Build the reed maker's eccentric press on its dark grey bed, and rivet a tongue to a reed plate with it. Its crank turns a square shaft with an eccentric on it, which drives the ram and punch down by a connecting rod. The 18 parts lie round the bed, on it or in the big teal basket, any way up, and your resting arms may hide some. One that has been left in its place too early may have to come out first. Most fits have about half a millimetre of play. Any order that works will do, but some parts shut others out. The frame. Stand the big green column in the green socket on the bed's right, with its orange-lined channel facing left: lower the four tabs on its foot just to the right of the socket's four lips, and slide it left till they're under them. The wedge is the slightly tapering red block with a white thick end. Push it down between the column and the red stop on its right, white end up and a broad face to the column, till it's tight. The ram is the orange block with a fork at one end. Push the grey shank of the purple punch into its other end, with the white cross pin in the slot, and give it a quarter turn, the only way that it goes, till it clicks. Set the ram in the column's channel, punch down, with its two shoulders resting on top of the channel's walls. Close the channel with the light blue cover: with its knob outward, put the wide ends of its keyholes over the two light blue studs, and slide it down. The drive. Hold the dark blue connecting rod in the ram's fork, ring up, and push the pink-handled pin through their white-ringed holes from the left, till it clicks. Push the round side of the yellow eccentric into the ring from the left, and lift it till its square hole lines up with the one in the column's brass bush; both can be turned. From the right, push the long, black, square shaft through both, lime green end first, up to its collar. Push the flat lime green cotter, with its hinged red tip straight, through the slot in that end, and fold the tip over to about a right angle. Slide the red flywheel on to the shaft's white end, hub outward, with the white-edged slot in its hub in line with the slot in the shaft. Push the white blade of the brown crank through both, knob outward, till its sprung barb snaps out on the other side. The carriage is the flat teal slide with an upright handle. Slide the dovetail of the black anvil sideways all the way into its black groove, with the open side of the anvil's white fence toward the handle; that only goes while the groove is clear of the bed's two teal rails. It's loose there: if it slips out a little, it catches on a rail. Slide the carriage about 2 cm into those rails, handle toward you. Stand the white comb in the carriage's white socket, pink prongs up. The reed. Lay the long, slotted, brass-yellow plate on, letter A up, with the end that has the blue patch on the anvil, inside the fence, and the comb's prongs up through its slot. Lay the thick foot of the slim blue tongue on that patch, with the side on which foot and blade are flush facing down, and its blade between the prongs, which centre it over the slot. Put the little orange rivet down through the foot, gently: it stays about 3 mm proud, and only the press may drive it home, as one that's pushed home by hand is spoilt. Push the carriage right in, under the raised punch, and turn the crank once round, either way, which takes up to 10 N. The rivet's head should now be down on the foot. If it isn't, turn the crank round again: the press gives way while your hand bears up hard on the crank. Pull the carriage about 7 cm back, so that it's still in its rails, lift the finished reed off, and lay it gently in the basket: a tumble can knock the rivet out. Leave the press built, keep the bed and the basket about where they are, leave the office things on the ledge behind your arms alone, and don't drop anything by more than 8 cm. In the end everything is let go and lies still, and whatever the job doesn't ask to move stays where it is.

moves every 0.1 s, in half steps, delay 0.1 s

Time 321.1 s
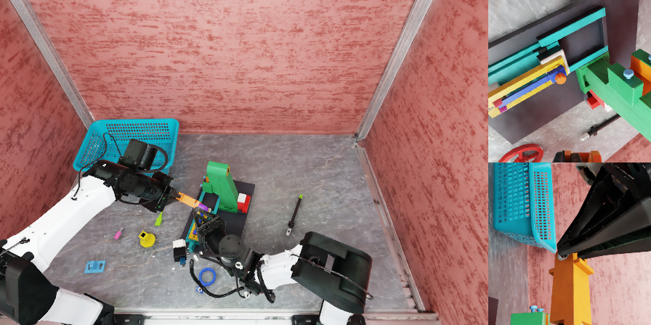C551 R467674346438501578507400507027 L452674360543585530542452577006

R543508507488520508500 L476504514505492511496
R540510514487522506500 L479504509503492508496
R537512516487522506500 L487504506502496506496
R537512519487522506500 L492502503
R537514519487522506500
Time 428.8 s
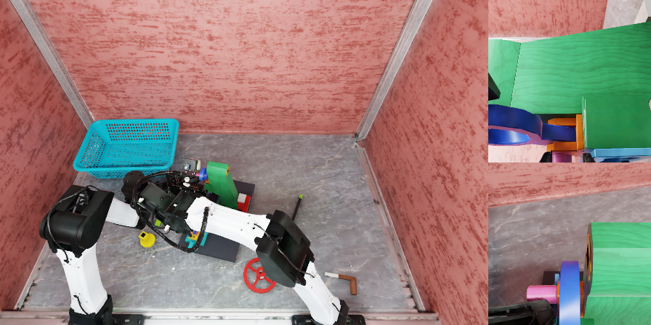C551 R468671371520542589598498479020 L465682380594500535500600500019

R503476483 L463492510502488499500
R506478487 L470488513503488498500
R504478488 L470486513503488498500
R502478484 L466488513502488499500
R500478481 L463488513502486499500
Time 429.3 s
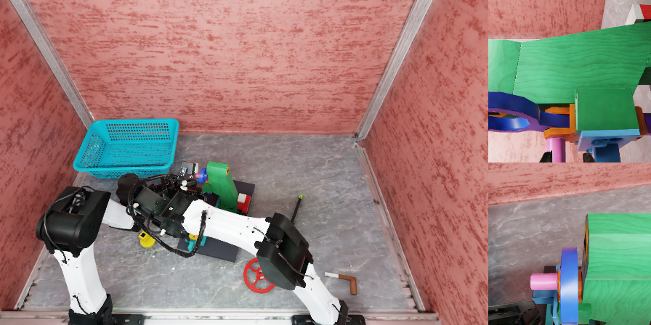C551 R467669368520541589598499478020 L462683378594500534500600500019

R500482481 L463488513502486499500
R501486487 L471488514502486499500
R504490495 L476490518502486499500
R506496498 L479490519502486499500
R506498501 L480490520502486499500
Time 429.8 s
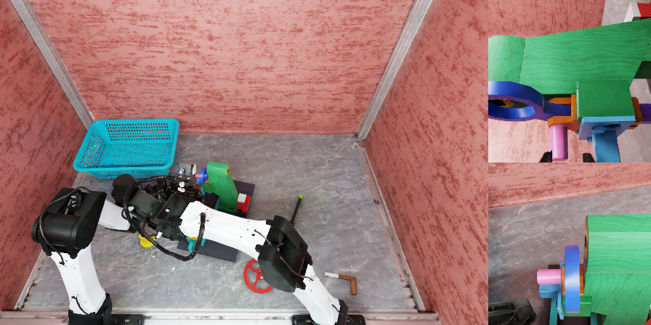C551 R466667366520541589598500478020 L459682377594500535500600500019

R506498501 L480490520502486499500
R506498501 L480490520502486499500
L483492518502488499500
L490496514499490498500
L494498509499494498500
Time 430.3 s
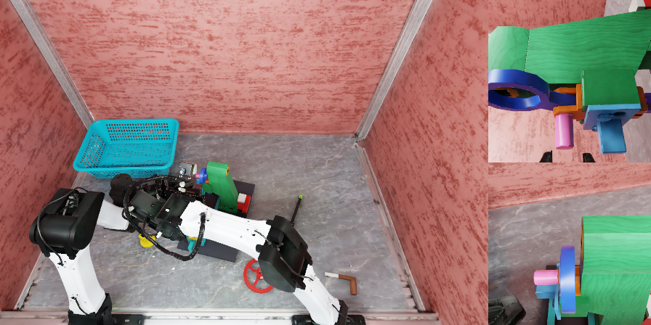C551 R467666366521541589597500477020 L458681379593500538500600501019

L497500507
hold
R498504501
R498504501
R498504501
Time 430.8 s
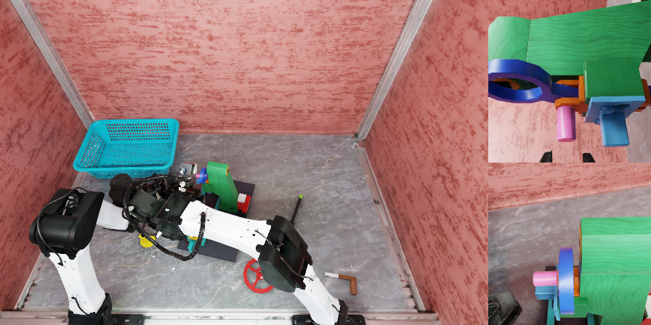C551 R467666366521541589597500477020 L457681380592499540501600501019

R498506501
R498506501
R500504500
hold
hold
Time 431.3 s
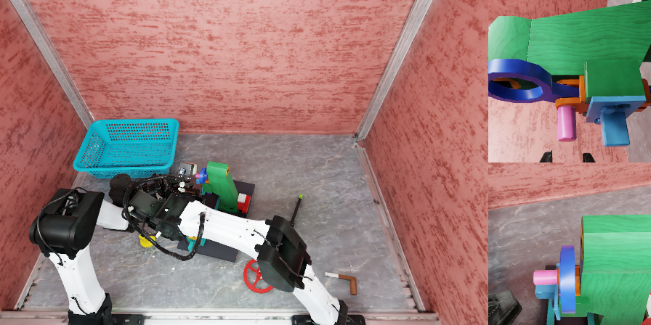C551 R467667366521541589597500477020 L457681380592499540501600501019

hold
R523504485495504503513 L490506492486490497525
R546510467492510506513 L480510484472480494525
R568524462490512507507 L474512479467476493515
R585528458490510507500 L474504479468476492500
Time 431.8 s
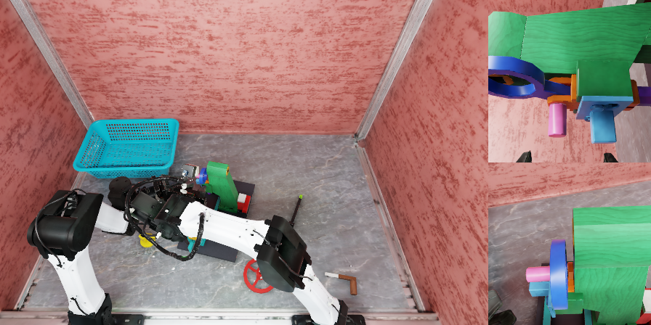C551 R471670364525542587596499473032 L455683377589502545502600492043

R589522460492508510500 L476504485470476494500
R561506472494504513500 L482510490475482495500
R554512476494504516500 L482512490475482495500
R555526478494504516500 L481514489473482496500
R571542473492504513500 L478516481471480495500
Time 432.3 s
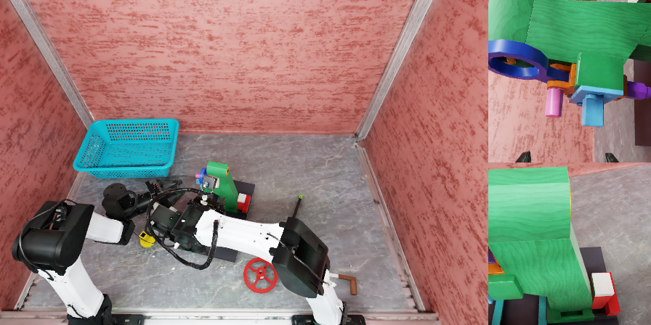C551 R484676358529544585595497469032 L452684375583506555507597478044

R554530481492502513500 L483508485478484495500
R554528484493502514500 L483512485475482495500
R557530484494502516500 L480518484472482494500
R571544480493502512500 L478518478471480495500
R552532485493502512500 L485512484476484497500
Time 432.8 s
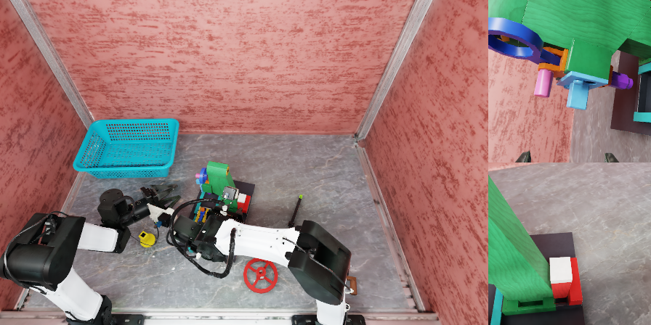C551 R498684355531547583594498467032 L448685371578512562513593466044

R549532487493502512500 L483514485476484497500
R551538486493500512500 L483520482473482496500
R569548481492500510500 L482524476468480495500
R552536485494500509500 L485520481473486496500
R547536488495500511500 L487520480473486496500
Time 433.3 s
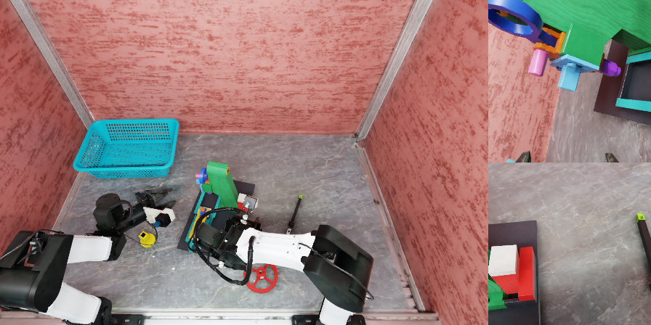C551 R511691352533549581593497464032 L445685368571518568520587456044

R547542488495498511500 L486526478472484497500
R567554485494500509500 L484526472469482497500
R550540489493498507500 L487520477476486497500
R543538489494498509500 L486524478473486496500
R544540487495496511500 L485530477471484495500
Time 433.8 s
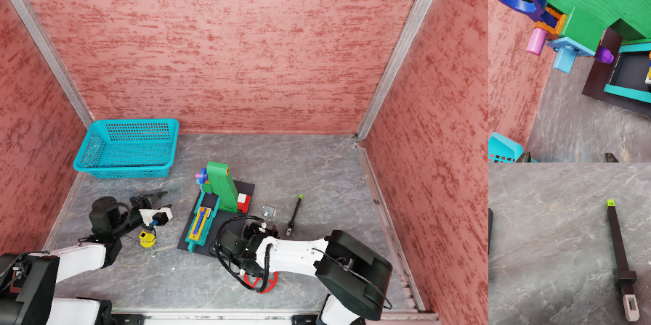C551 R521699350534550580592498462032 L442687366565525572527581447044

R563552483493498507500 L483528471468482495500
R548540485493498507500 L488522474474486498500
R541538485496498508500 L482526473469482497500
R543540481496496508500 L478534467461478495500
R538536482494496506500 L474536460455474494500
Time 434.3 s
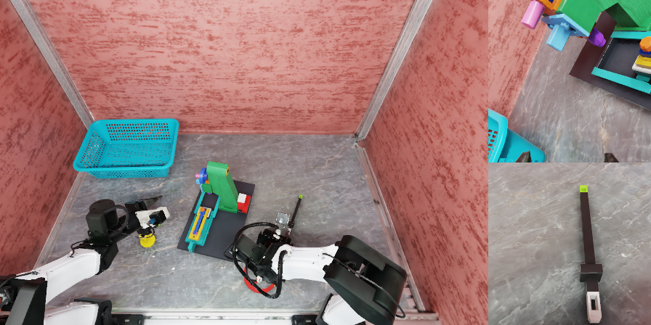C551 R533706347536551578592497460032 L438688362557534575536571439044

R519522490496496508500 L471534457452472493500
R494508499497494509500 L469540456450470493500
R493506497497494509500 L467540457450468493500
R497508495494496506500 L466530460451468491500
R499508496496496505500 L466522463452468493500
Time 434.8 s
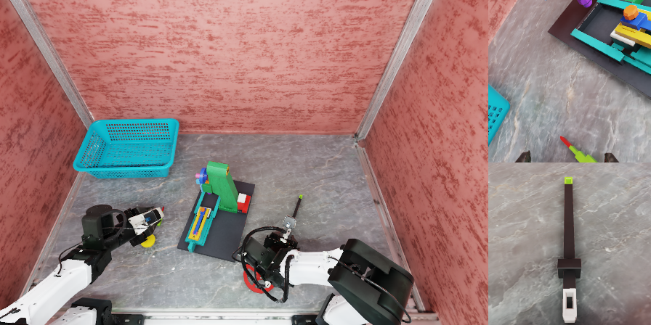C551 R536708347534552578592499461032 L432693354546551573552551431044

R501508494495498503500 L467520462454468492500
R502508496 L466520460452468493500
R501504497 L464522457452468493500
L464520457454468492500
L466520455454470492500
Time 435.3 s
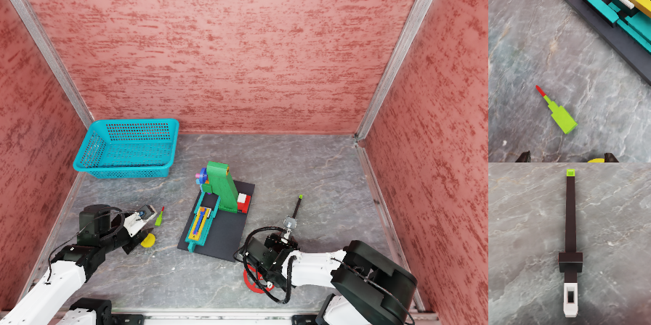C551 R536709346533554578592500462032 L426696348535568565568529433044

L469518456456470491500
L480512466468480495500
L483512468469482497500
L485512469472484497500
L482508473473484496500
